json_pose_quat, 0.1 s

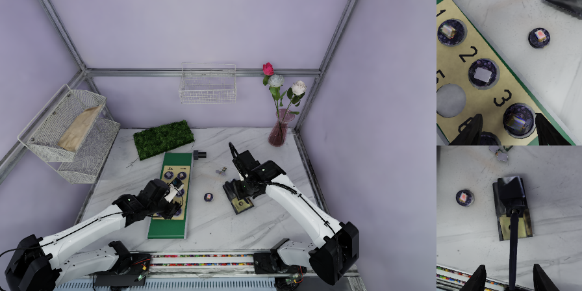R 226 -170 180, 27 10 -96, 26 -96 -3, 51. L 213 123 102, 43 -35 -83, -65 -76 -1, 57. Camera -126 -59 897, 63 -1 -77, -1 -100 0
{"right": {"position": [0.226, -0.170, 0.180], "rotation": [0.032, -0.981, -0.130, -0.141], "gripper": 0.051}, "left": {"position": [0.213, 0.123, 0.102], "rotation": [0.095, 0.897, -0.333, 0.273], "gripper": 0.057}}

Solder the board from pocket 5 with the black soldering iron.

{"right": {"position": [0.229, -0.174, 0.176], "rotation": [0.020, -0.982, -0.116, -0.149], "gripper": 0.052}, "left": {"gripper": 0.058}}
